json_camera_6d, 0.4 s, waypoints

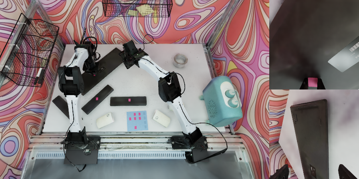R -78 -206 1063, -44 -13 89, 47 81 35, 70. L -281 -111 1085, 2 47 88, 100 1 -2, 12. Camera 945, -1 -46 -89
{"right": {"position": [-0.078, -0.206, 1.063], "rotation": [0.761, -0.575, 0.300, 0.472, 0.809, 0.351], "gripper": 0.070}, "left": {"position": [-0.281, -0.111, 1.085], "rotation": [0.021, -0.881, 0.474, 1.000, 0.011, -0.024], "gripper": 0.012}}

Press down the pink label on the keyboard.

{"right": {"position": [-0.078, -0.206, 1.063], "rotation": [0.761, -0.575, 0.301, 0.472, 0.809, 0.351], "gripper": 0.070}, "left": {"position": [-0.281, -0.112, 1.084], "rotation": [0.021, -0.881, 0.473, 1.000, 0.012, -0.022], "gripper": 0.026}}
